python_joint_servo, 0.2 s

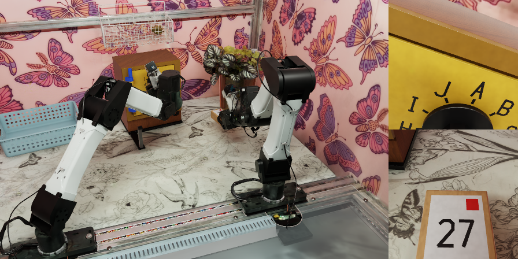R joints -6 83 21 34 -13 -8, 366 -301 96, 88 15 -45, 17 -99 1, 47. L joints -50 137 101 36 -57 -21, 502 -73 209, 99 13 -1, 12 -93 35, 43. Camera -685 148 715, 82 -26 -51, -30 -95 0
right.servo_j([-0.102, 1.444, 0.369, 0.585, -0.233, -0.143])
right.gripper.move(0.047)
left.servo_j([-0.878, 2.397, 1.760, 0.622, -0.993, -0.361])
left.gripper.move(0.043)

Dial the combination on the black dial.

right.gripper.move(0.004)
left.servo_j([-0.876, 2.394, 1.748, 0.644, -0.982, -0.948])
left.gripper.move(0.044)
